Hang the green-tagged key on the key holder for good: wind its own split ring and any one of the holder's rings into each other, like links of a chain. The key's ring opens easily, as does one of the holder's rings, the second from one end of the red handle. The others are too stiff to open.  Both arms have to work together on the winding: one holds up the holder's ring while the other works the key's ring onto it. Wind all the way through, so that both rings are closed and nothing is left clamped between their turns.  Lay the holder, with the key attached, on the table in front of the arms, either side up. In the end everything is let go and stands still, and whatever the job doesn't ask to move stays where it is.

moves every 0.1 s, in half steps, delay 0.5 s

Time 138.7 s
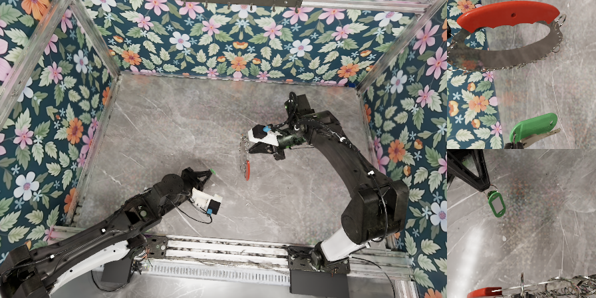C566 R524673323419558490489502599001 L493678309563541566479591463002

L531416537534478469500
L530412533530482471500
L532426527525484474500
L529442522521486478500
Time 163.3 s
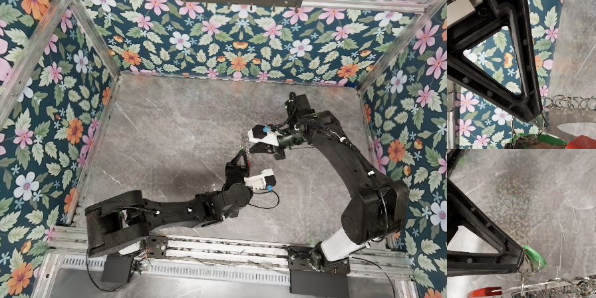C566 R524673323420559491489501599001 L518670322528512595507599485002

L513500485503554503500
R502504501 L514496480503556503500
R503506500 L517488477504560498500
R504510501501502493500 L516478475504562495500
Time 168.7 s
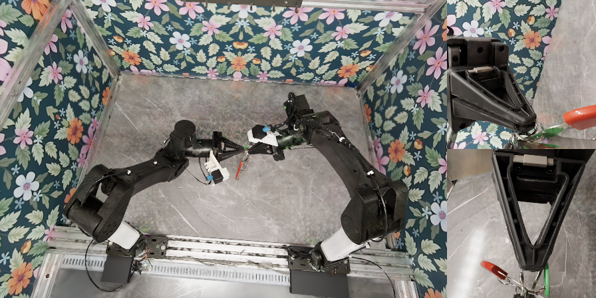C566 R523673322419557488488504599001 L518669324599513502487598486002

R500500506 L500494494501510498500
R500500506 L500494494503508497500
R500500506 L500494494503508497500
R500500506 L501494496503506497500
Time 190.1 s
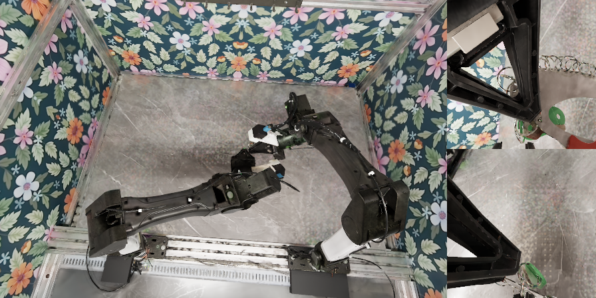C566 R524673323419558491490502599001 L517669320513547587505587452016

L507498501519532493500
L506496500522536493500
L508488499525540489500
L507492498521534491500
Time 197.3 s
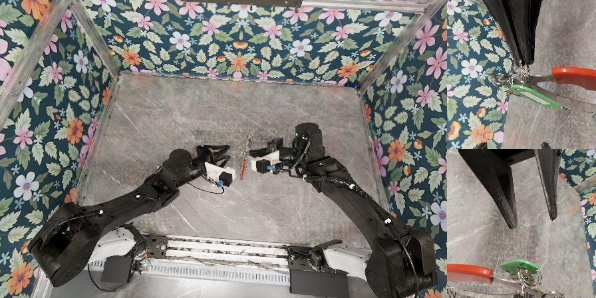C566 R524673322415545527491437577001 L507674323583526549506584446035

L508514494444536489500
L505516494442534491500
L504514493442534491500
L502512494442534491500
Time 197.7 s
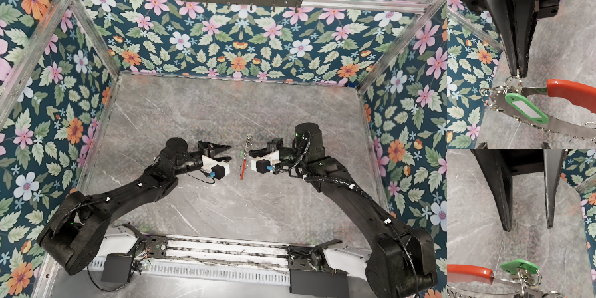C566 R524673322415545527491437577001 L509672324593523530505572431035

L501512496441534492500
L505512497441534495500
L510510498442534498500
L508510496453526500500
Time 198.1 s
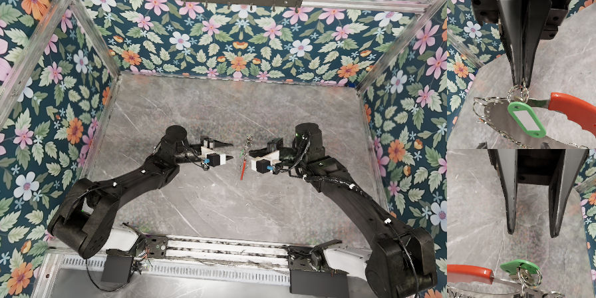C566 R524673322415545527491437577001 L510673324597521511498554416035

L507514495466518503500
L506516492477510502500
L510516498485506503500
L514516499487504502500
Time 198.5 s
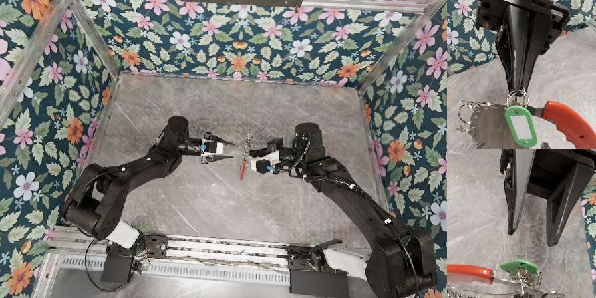C566 R524673322415545527491437577001 L512673325598516490486531406035

L512514502490504502500
L510512503493504502500
L505512507495502503500
L504512508
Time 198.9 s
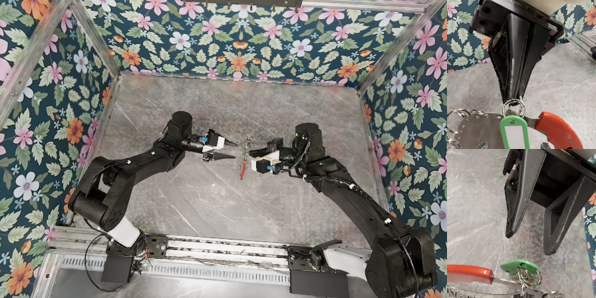C566 R524673322415545527491437577001 L513674324598515486483523404035

L504512508
L504512508
L503512505495502503500
L502512501
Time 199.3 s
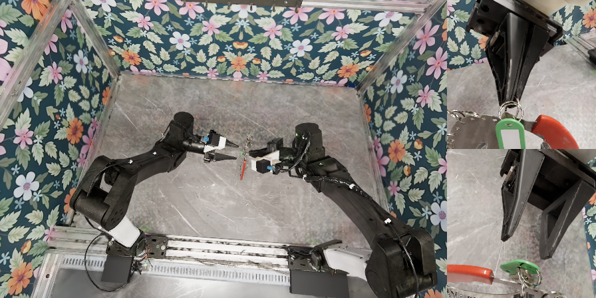C566 R524673322415545527491437577001 L514674323598515485482521404035

L498508499
hold
hold
hold
hold
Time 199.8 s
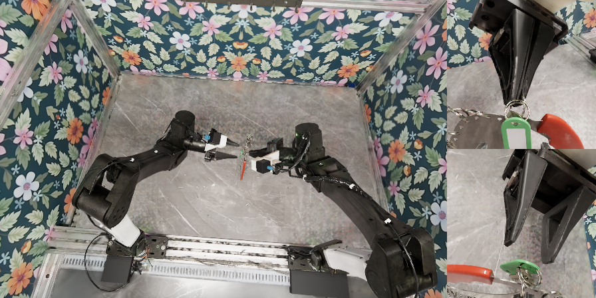C566 R524673322415545527491437577001 L514675324598516484481519404035

hold
L507500498
L513500498
L513500498
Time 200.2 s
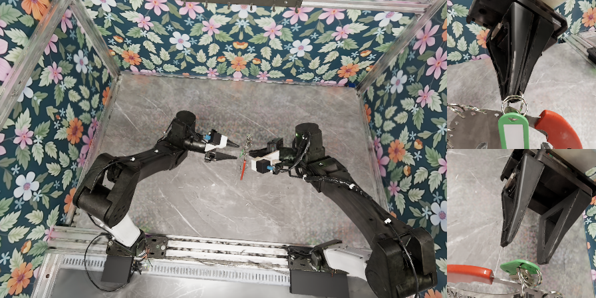C566 R524673322415545527491437577001 L514676324597516483481518404035

L517498499
L517498501
L515498504
L513498506
L515496507
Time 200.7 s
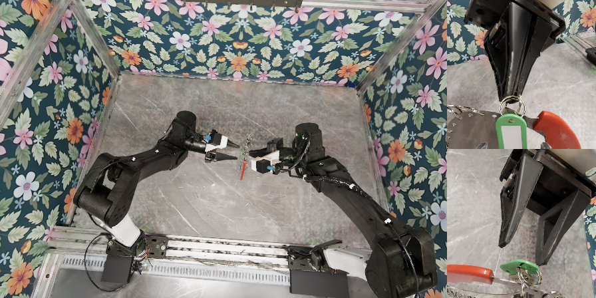C566 R524673322415545527491437577001 L515676323597516482479517404035

L512496508503494497495
L509496508503496497495
L506496508
L505496507
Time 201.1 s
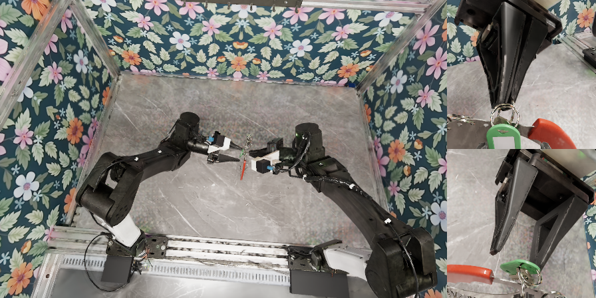C566 R524673322415545527491437577001 L517676322597516481478517404035

L503496505
L503496505
L503496505502496501495
L503498503500496500495
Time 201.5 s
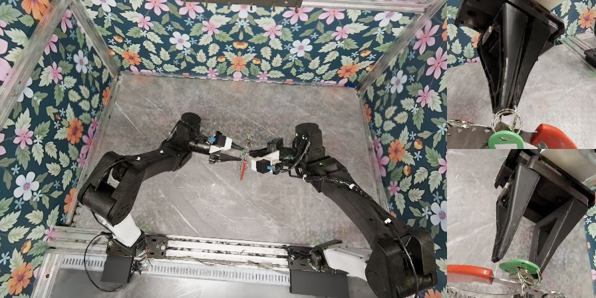C566 R524673322415545527491437577001 L518676323597515481479518404031

L502500501500498500495
L500498500500498500495
L498500499500500500495
L498500499500500500495
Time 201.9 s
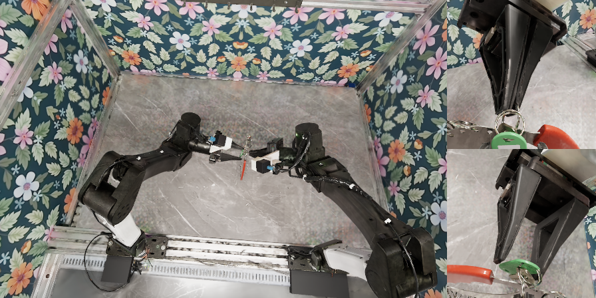C566 R524673322415545527491437577001 L518676323597515482480519404029

L498500499500500500495
L498502499500500500495
L498500499500500500495
L498500499500500500508
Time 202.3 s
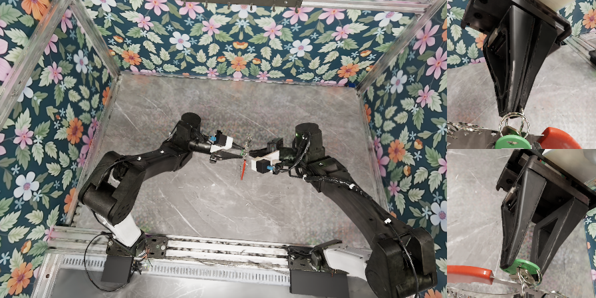C566 R524673322415545527491437577001 L519676324597515483481519404023

hold
hold
hold
hold
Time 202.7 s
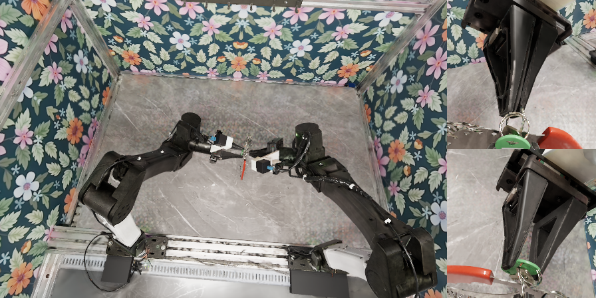C566 R524673322415545527491437577001 L519676324597515483481519404021

R499500502493500499500
R499500502488500498500
R499500502479500498500
R499498502473500498500
R499498502470500498500
R497496500467498498500 L501500496
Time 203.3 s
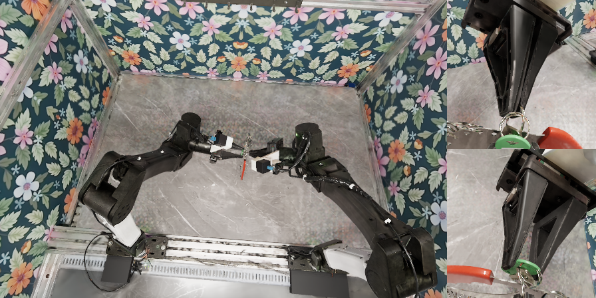C566 R524673322415545527491437577001 L519676324597515483481519404021

R498496499467498498500 L500500494
R498494499469498500500 L500500494
R498494496473498501500 L501498496
R499494492476498501500 L501498496
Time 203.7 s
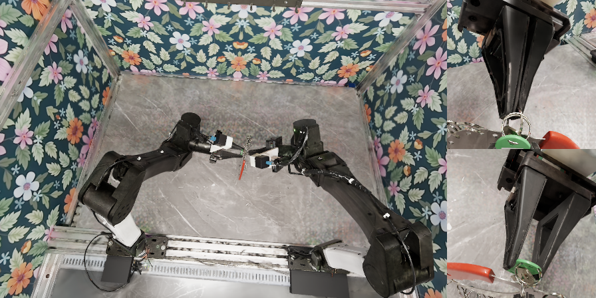C566 R523674322416550522490447584001 L518676324598515484482519404021

R498496490483498501500 L501498496
R499496489489498504500 L501498496
R499496489492498504500
R498496490495498503500
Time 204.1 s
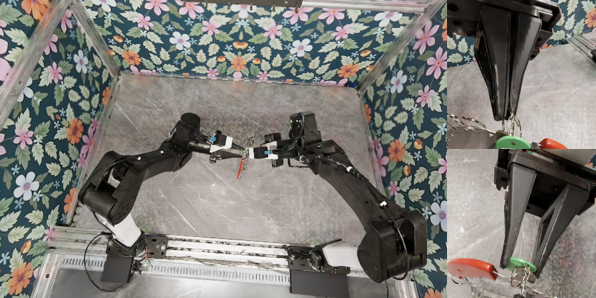C566 R523674324418555514490461591001 L518676324598515484482519403021

R498496493495498503500
R498496493
R498496496
R498496499
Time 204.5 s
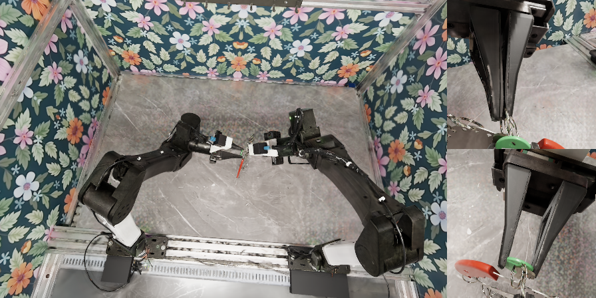C566 R523674323418556512490466593001 L518676323597515484481518404021

hold
hold
hold
hold
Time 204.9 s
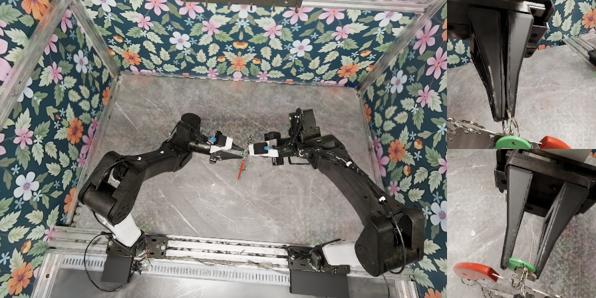C566 R523674322418556510490468594001 L518676323597515483480518404021

hold
hold
hold
hold
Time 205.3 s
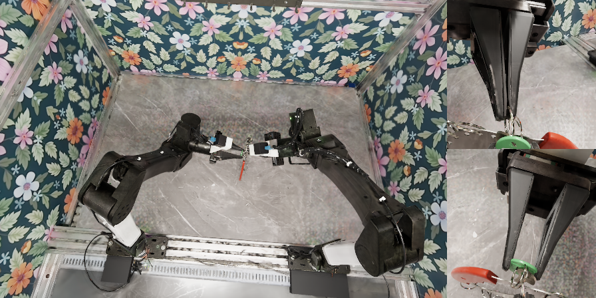C566 R523673322417555509489468594001 L518676323597515483480519404021

hold
hold
hold
hold
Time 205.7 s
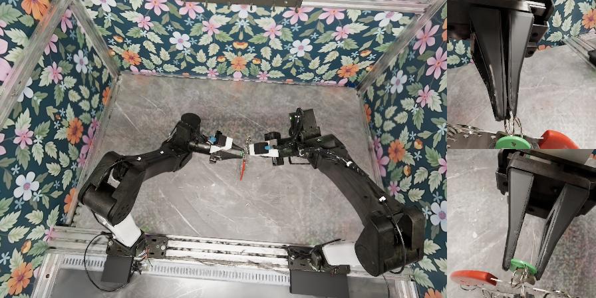C566 R523673322417555509489468594001 L518676323597515483480519404021

R500500500498496499500
R500500497494494500500
R500500497486488498500
R501500493477484496500
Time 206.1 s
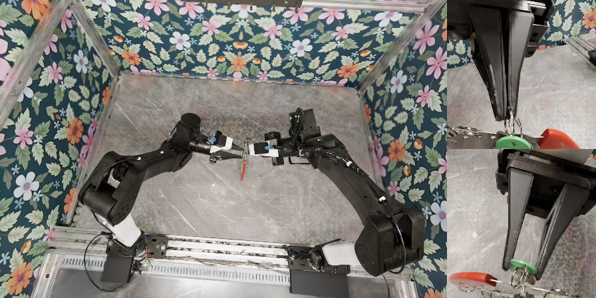C566 R523673322417555509489468594001 L518676323597515483481519404021

R502498491470478495500
R503500484464476493500 L501500496
R505500478463474495500 L504500493
R506500474463476495500 L502498491
R505500473470480495500 L503498490
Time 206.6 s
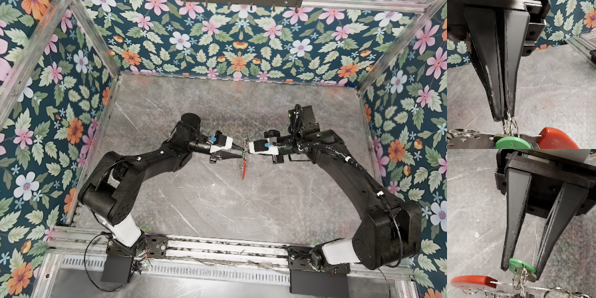C566 R523673324418557503486474596001 L518676324598515485482519403021

R506500471474484496500 L503498490
R507500470480488496500 L502498491
R506500471484492497500 L502500494
R505500475487496500500
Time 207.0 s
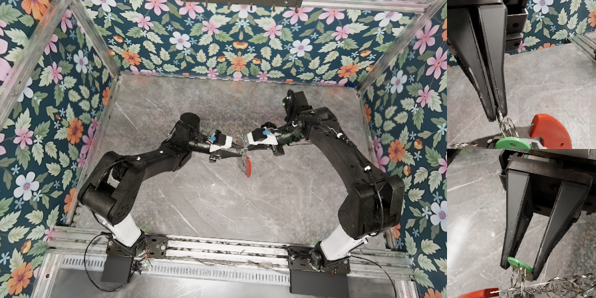C566 R523673325421559485475490596001 L518676325598516486483519403021

R504502480490498499500
R504502483492498501500 L499500504
R504502483492498501500 L499500504
R503502484492498501500 L499500504
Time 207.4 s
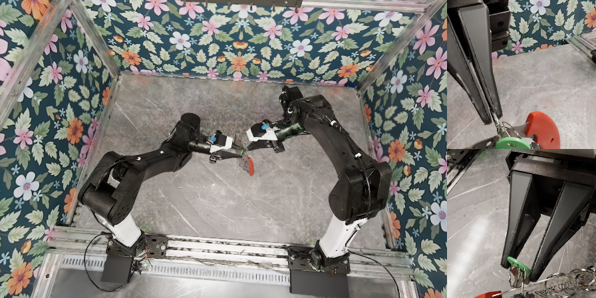C566 R523673325423559477469497595001 L518676323597515484481519404021

R504504485493500499500 L498502506
R503504487493500499500 L498502509
R503504490493500499500 L498502509
R502504491 L498502509
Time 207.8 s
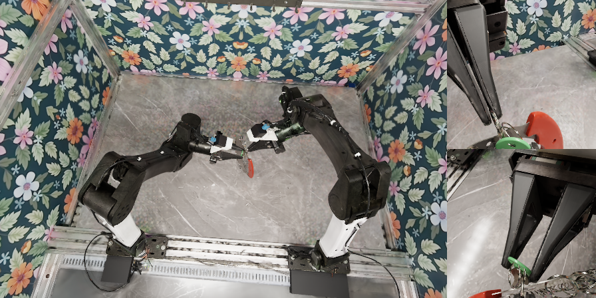C566 R523672324423558476468498595001 L519676323597515482480519404021

R502504494 L498502509
R503506497 L498502509
R501504498 L499500507
R503504500 L500500506
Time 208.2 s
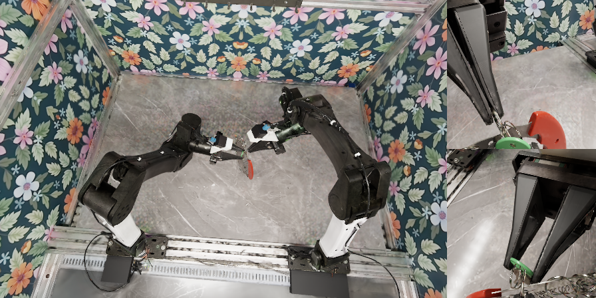C566 R523672323422557474468499595001 L519676322597515482479518404021

hold
hold
hold
hold
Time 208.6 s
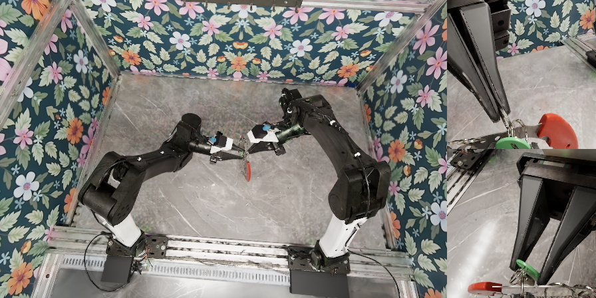C566 R523672322422557473468501595001 L519676322597515482480518404021

hold
hold
hold
hold
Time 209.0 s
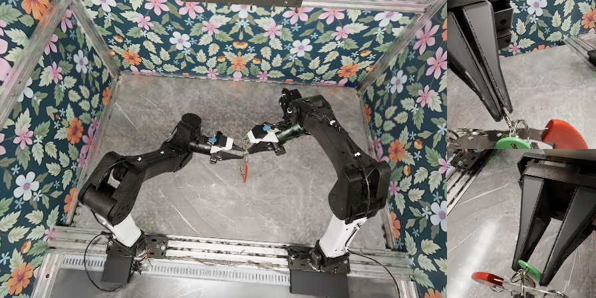C566 R523672322422557473468501595001 L519676323597515483480518404021

hold
hold
hold
hold
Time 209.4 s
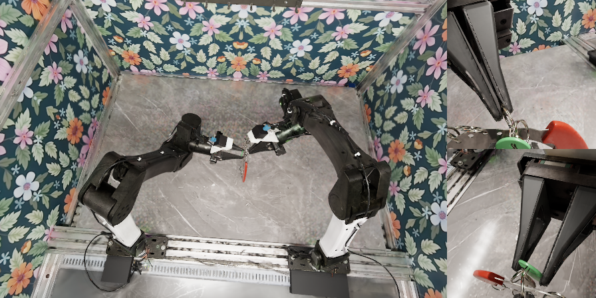C566 R524673322423557473468501595001 L519676323597515483480519404021

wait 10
L500504500500500500514
L500506500500500500512
L500506500500500500507
L500508500
L492506501
L483506501
L469502503
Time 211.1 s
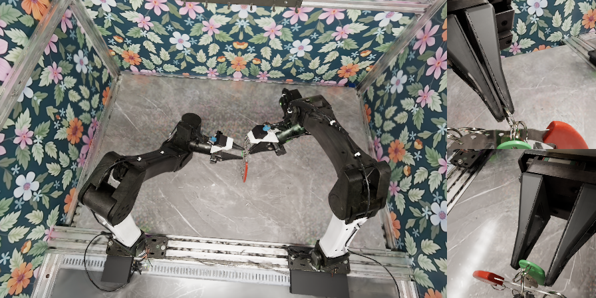C566 R524673322423558473468502595001 L519676323597515483480519404033

L455498504
L458494493500488503495
L470488480502474504495
L482486469503462505495
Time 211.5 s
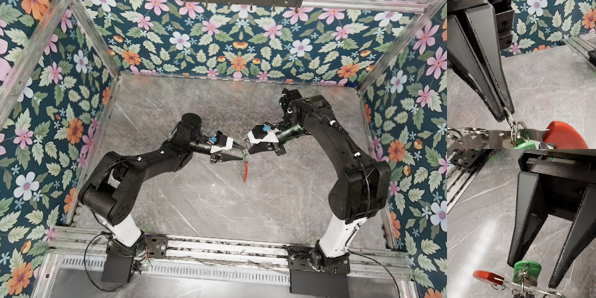C566 R524673322423558473468502595001 L519676323597515483480519404033

R499498502500502500500 L488484477505452504495
R499498502500506500500 L493484486506448502495
R499498502500510500500 L491486495506444502495
R497496503503514500500 L489486501506442502495
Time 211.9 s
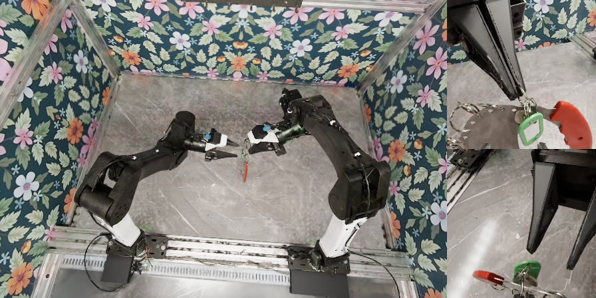C566 R524673322423558473468502595001 L513676324598517489486518403029

R496484505506518502500 L487486502505440504495
R496472507510522503500 L486490504505440504500
R497466510512524502500 L484494507503438505500
R494466513512526502500 L479506509500436506500
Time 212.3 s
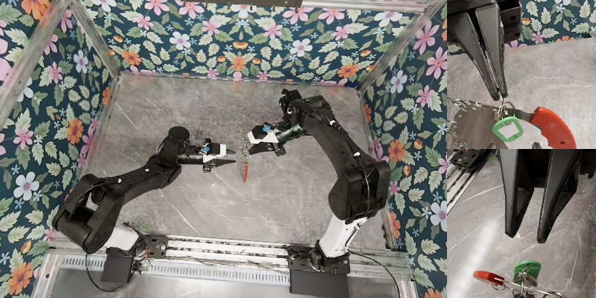C566 R524675322423557473469504595001 L512674319597520510506520402023

R494470516512526502500 L477512509499436507500
R494474516512524502500 L474514509498434506500
R493474518512524502500 L473512511498434506500
R493474518512520502500 L473510511498432506500
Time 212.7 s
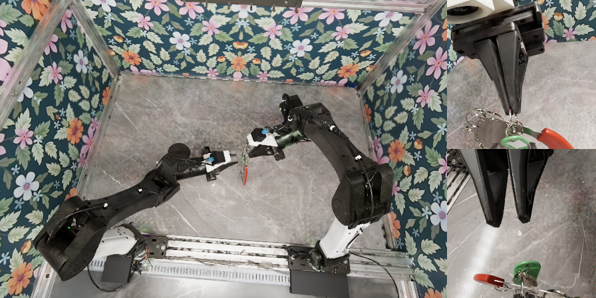C566 R524677320422558478477506597001 L513670316592521534528525407018

R493474518512518502500 L471510512498432506500
R493472518513514503500 L477502515499430504500
R494472516514512502500 L483494517500430503500
R494472513514508502500 L487496515502430504500
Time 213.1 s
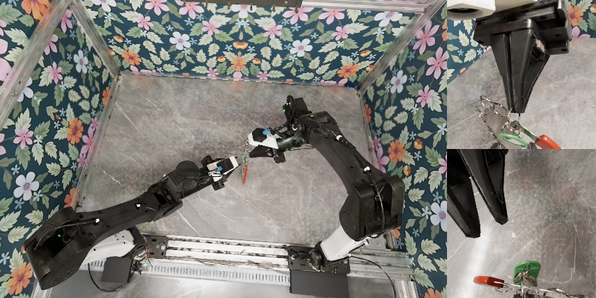C566 R524676321420558487488507599001 L514670313580523555549528417018

R494470510514506502500 L486500514502432504500
R492472509514504502500 L485502511502432504500
R494472508513502503500 L486504507502432504500
R494474508513500503500 L488504505503436505500
